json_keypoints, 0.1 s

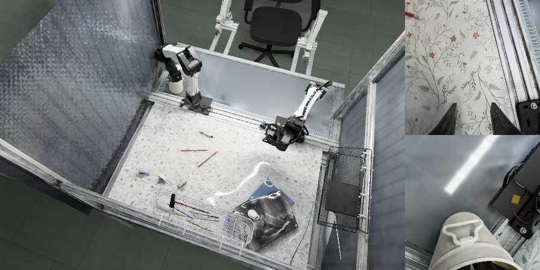R -118 -459 89, -3 34 -94, 75 63 21, 10. L 136 168 125, -10 -56 -82, -98 17 0, 38. Camera 866 33 1448, -43 -14 -89, -32 95 0
{"right": {"points": [-114.2, -500.5, 201.7, -128.9, -468.7, 85.9, -106.4, -449.8, 92.1]}, "left": {"points": [148.5, 235.5, 223.6, 108.0, 173.2, 125.1, 165.0, 163.2, 125.0]}}

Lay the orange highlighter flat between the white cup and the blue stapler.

{"right": {"points": [-113.1, -499.6, 201.3, -123.0, -463.9, 86.8, -107.7, -451.1, 91.2]}, "left": {"points": [148.5, 235.6, 223.6, 107.9, 173.2, 125.1, 164.7, 163.1, 125.0]}}
